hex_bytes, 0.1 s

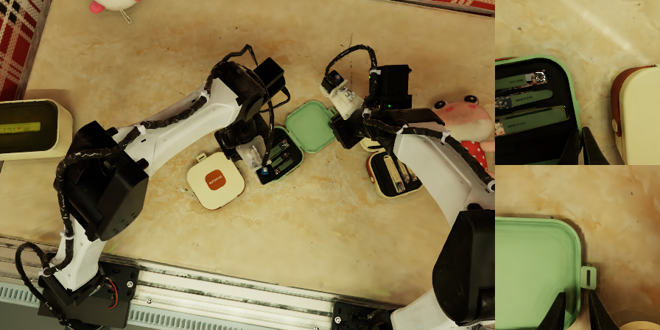R 204 731 236, -26 91 32, 79 1 61, 21. L 4 722 154, 15 94 -31, -89 -1 -46, 3. Camera 750, 0 98 18, 100 0 0

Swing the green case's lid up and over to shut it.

800800800800800800D10800800800800800800FFF
